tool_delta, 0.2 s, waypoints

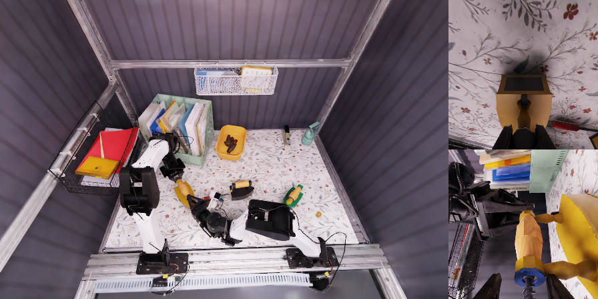R -155 778 342, -68 -1 73, -2 100 -1, 39. L -230 780 451, 9 99 -14, 82 1 57, 21. Camera 883, 0 78 63, 100 0 0

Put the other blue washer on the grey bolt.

R499495484501500501502 L500500500500500500489
